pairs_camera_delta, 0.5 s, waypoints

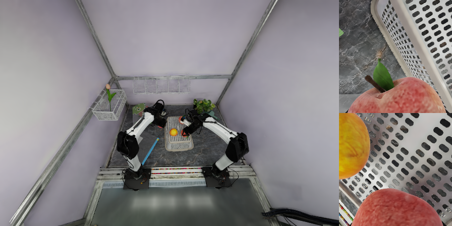R 139 170 811, -43 59 68, 69 -27 67, 69. L -75 100 839, 17 44 88, 90 29 -32, 72. Camera 884, 0 -64 -77

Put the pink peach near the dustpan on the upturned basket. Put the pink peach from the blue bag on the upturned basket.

R: position x=-3 y=-6 z=+12 rotation rx=+3.1 ry=+0.7 rz=+0.4 grip=-17 | L: position x=+20 y=-14 z=+2 rotation rx=+0.3 ry=+0.6 rz=+1.0 grip=-19
